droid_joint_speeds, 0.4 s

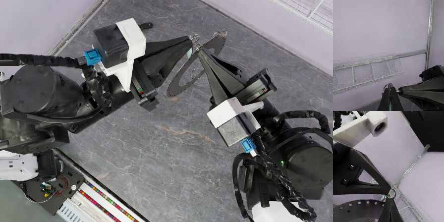R joints 34 100 81 48 -45 -20, 339 61 451, 12 93 35, 70 -33 63, 2. L joints -39 64 64 13 -13 5, 328 96 461, 89 -41 20, -41 -91 -4, 1. Camera 169 7 769, 22 16 -96, 58 -81 0

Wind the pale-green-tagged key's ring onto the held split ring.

[0.01, 0.00, 0.00, -0.01, 0.03, 0.01, 1.00, 0.00, 0.00, 0.00, 0.00, 0.00, 0.00, 1.00]
